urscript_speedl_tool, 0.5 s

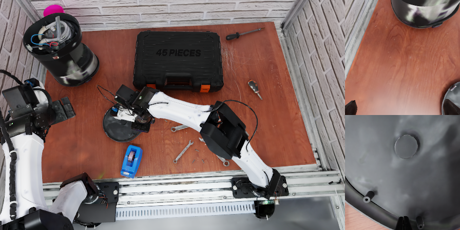R -119 823 271, -21 98 2, 17 2 99, 0. L -396 692 275, -20 83 52, 93 -1 37, 94. Camera 856, 1 94 35, 100 -1 0

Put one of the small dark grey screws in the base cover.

speedl(in_tool([-0.115, 0.048, -0.069, -0.10, -0.34, 0.68]), a=5) # right
rq_move(204) # right
speedl(in_tool([0.000, 0.000, 0.000, 0.00, 0.00, 0.00]), a=5) # left
rq_move(0) # left
